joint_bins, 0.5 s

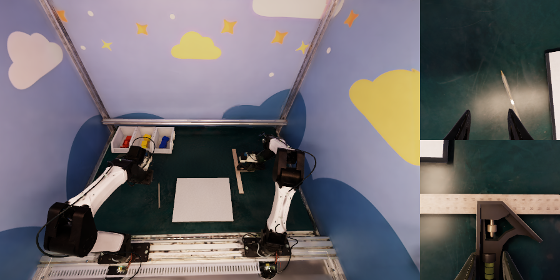R joints -10 125 92 -60 -28 -102, 399 -299 25, 1 48 -88, 100 0 1, 28. L joints -11 79 56 -47 0 -1, 293 246 109, 33 -6 -94, -18 -98 0, 43. Camera -156 -26 891, 67 -5 -74, -4 -100 3

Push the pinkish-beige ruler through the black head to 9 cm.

135 100 115 119 124 157 0 101 79 96 146 136 126 114
